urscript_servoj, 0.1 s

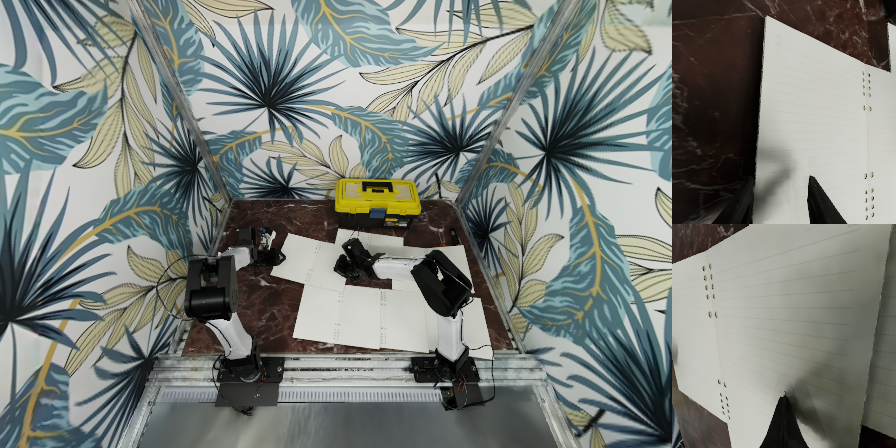R joints 41 114 66 -4 -9 62, 345 35 18, 33 52 -78, -19 -78 -60, 0. L joints 7 102 54 -15 30 3, 388 267 33, 44 -44 -78, -17 -89 42, 41. Camera -137 46 906, 63 -1 -78, 0 -100 1
servoj([0.7121, 1.9921, 1.1448, -0.0690, -0.1614, 1.0791]) # right
rq_move(255) # right
servoj([0.1183, 1.7719, 0.9439, -0.2704, 0.5164, 0.0500]) # left
rq_move(145) # left

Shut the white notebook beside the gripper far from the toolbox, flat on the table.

servoj([0.7140, 2.0148, 1.1285, -0.1266, -0.1549, 1.0770]) # right
rq_move(254) # right
servoj([0.0997, 1.6538, 0.9999, -0.4210, 0.6566, -0.0317]) # left
rq_move(147) # left
